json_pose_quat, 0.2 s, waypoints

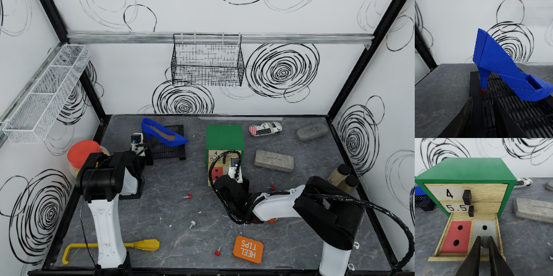R 360 -45 81, 91 -2 -42, -2 -100 1, 15. L 510 317 70, 99 -4 -17, -4 -100 0, 35. Camera -117 58 861, 64 -1 -76, 0 -100 1
{"right": {"position": [0.360, -0.045, 0.081], "rotation": [0.009, 0.843, -0.006, 0.538], "gripper": 0.015}, "left": {"position": [0.510, 0.317, 0.070], "rotation": [0.013, 0.764, -0.018, 0.645], "gripper": 0.035}}

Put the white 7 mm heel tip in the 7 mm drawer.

{"right": {"position": [0.363, -0.045, 0.076], "rotation": [0.005, 0.841, -0.009, 0.540], "gripper": 0.000}, "left": {"gripper": 0.036}}
